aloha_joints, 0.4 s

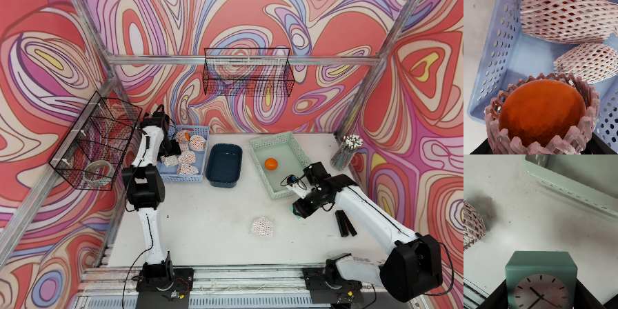R joints 17 74 55 -61 -7 -19, 226 -211 114, 16 18 -97, 60 -80 -6, 58. L joints 3 128 126 -78 -3 -15, 468 349 133, 15 7 -99, 35 -94 -2, 71. Camera -130 63 885, 63 0 -77, -1 -100 0
[0.049, 2.238, 2.194, -1.365, -0.061, -0.270, 0.78, 0.289, 1.283, 0.967, -1.063, -0.123, -0.329, 0.63]

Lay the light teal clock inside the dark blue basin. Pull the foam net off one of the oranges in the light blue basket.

[0.036, 2.215, 2.197, -1.363, -0.041, -0.270, 0.71, 0.543, 1.648, 1.342, -0.904, -0.038, -0.077, 0.56]
